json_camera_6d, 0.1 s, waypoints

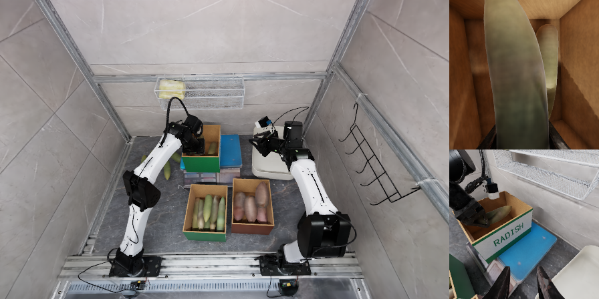R 126 -45 794, -67 -26 70, 69 -57 45, 30. L -125 11 924, 21 33 92, 98 -5 -20, 42. Camera 913, -2 -63 -78
{"right": {"position": [0.126, -0.045, 0.794], "rotation": [-0.285, -0.778, -0.560, 0.687, -0.573, 0.447], "gripper": 0.030}, "left": {"position": [-0.125, 0.011, 0.924], "rotation": [0.021, -0.941, 0.337, 0.977, -0.051, -0.205], "gripper": 0.042}}

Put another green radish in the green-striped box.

{"right": {"position": [0.126, -0.045, 0.793], "rotation": [-0.290, -0.779, -0.557, 0.693, -0.572, 0.439], "gripper": 0.030}, "left": {"position": [-0.124, 0.029, 0.954], "rotation": [-0.017, -0.919, 0.395, 0.984, -0.085, -0.157], "gripper": 0.000}}
